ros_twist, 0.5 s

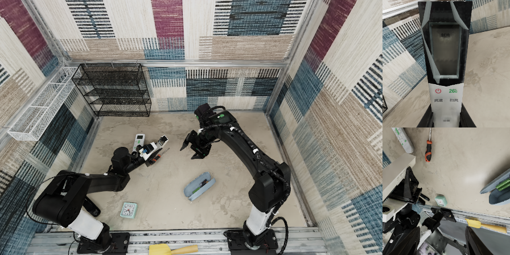R 287 -48 238, -3 57 -82, -41 -75 -51, 56. L 368 97 164, 67 -73 -13, -70 -58 -42, 28. Camera -114 -61 890, 64 0 -77, -2 -100 -1

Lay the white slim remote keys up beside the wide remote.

right_twist: {linear: {x: -0.065, y: -0.072, z: -0.061}, angular: {x: -0.37, y: -0.23, z: 0.53}}
right_gripper: {position: 0.056}
left_twist: {linear: {x: 0.027, y: 0.027, z: -0.030}, angular: {x: 0.02, y: 0.66, z: 0.30}}
left_gripper: {position: 0.016}
